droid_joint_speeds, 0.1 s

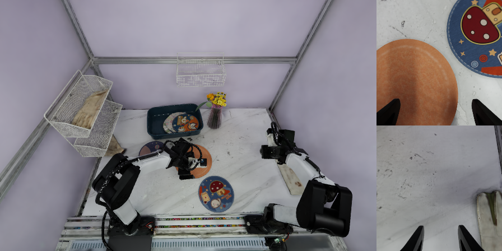R joints -14 75 44 -26 -7 -11, 321 -361 109, 55 -2 -84, -1 -100 2, 43. L joints -40 96 54 -23 18 53, 249 25 62, 10 -51 -86, -98 7 -16, 87. Camera -131 58 877, 64 -1 -77, -2 -100 0

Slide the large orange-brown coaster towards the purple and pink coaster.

[-0.02, 0.00, 0.00, 0.00, -0.04, 0.01, 0.55, -0.01, 0.03, -0.02, 0.04, 0.00, -0.01, 0.06]
